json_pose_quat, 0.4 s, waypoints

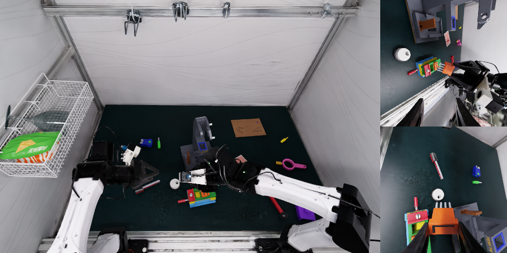R 211 35 174, 29 65 -71, 91 3 40, 37. L 204 182 218, 26 -81 -53, 1 -55 84, 46. Camera -121 56 877, 64 -1 -77, -1 -100 1
{"right": {"position": [0.211, 0.035, 0.174], "rotation": [0.103, -0.590, -0.711, -0.369], "gripper": 0.037}, "left": {"position": [0.204, 0.182, 0.218], "rotation": [0.470, 0.873, 0.068, 0.114], "gripper": 0.046}}

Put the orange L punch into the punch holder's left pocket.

{"right": {"position": [0.201, 0.002, 0.150], "rotation": [0.052, -0.634, -0.752, -0.173], "gripper": 0.024}, "left": {"position": [0.199, 0.196, 0.190], "rotation": [0.411, 0.885, -0.085, 0.201]}}
